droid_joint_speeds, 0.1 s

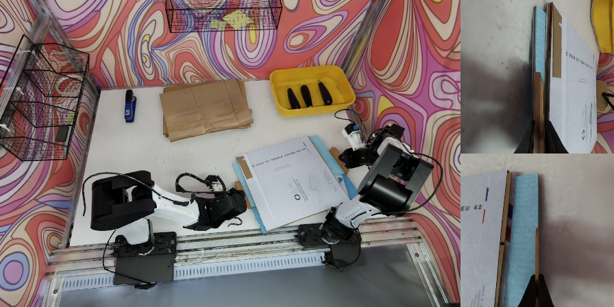R joints -38 85 44 -37 -30 -49, 263 -405 63, 45 28 -85, 27 -95 -17, 3. L joints -81 91 28 18 -31 -101, 145 -18 48, 61 -50 -61, 28 -59 76, 9. Camera -189 39 918, 50 -3 -87, -6 -100 0

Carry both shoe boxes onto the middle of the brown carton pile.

[0.00, 0.00, 0.00, 0.00, 0.00, 0.00, 1.00, 0.01, 0.01, 0.01, 0.01, 0.01, 0.01, 0.91]
